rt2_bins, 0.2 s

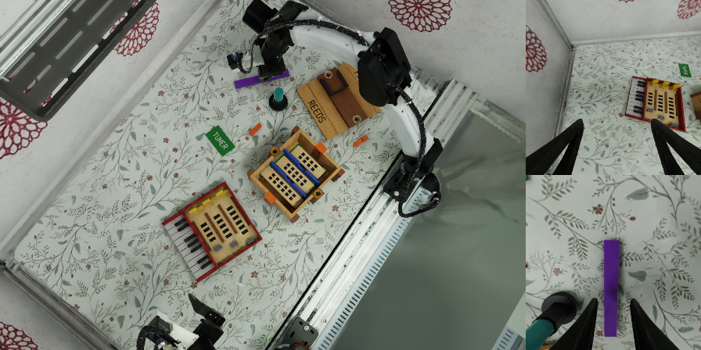R 507 -282 44, 19 20 -96, 77 -64 2, 41. L 270 330 227, 76 -7 -64, -10 -100 -1, 88. Camera 219 106 985, 11 -15 -98, -81 -59 0

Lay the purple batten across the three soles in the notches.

0 129 128 124 129 128 128 139 128 128 128 128 128 128 10
